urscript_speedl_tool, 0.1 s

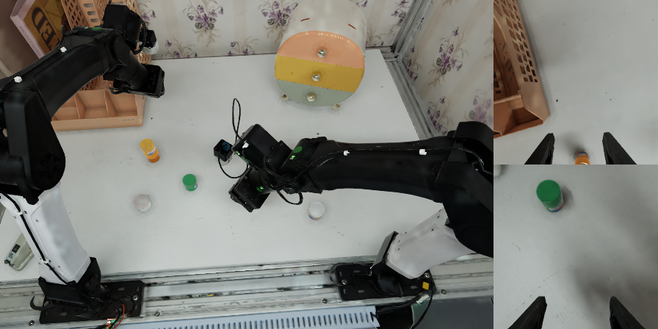R -12 644 337, -42 86 28, 55 0 84, 59. L -242 573 576, 9 89 45, 98 0 -19, 45. Camera 718, -1 85 53, 100 1 0

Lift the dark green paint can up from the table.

speedl(in_tool([-0.001, 0.002, -0.009, -0.02, -0.02, 0.01]), a=5) # right
rq_move(83) # right
speedl(in_tool([0.000, 0.000, 0.000, 0.00, 0.00, 0.00]), a=5) # left
rq_move(125) # left
